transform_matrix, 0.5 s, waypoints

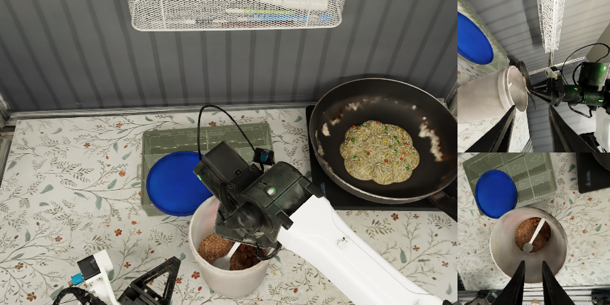R 328 -22 215, 32 8 -94, -17 -97 -14, 25. L 250 96 225, 83 -55 4, -20 -23 95, 50. Camera -5 -8 921, 56 2 -83, 1 -100 -1
right matrix: 0.931 -0.173 0.322 0.328 -0.210 -0.974 0.083 -0.022 0.300 -0.145 -0.943 0.215; gripper: 0.025
left matrix: 0.517 -0.197 0.833 0.250 0.802 -0.229 -0.552 0.096 0.300 0.953 0.040 0.225; gripper: 0.050

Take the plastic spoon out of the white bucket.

right matrix: 0.743 -0.598 0.302 0.352 -0.618 -0.785 -0.033 -0.013 0.257 -0.162 -0.953 0.185; gripper: 0.024
left matrix: 0.537 -0.237 0.810 0.246 0.780 -0.228 -0.584 0.091 0.322 0.945 0.062 0.232
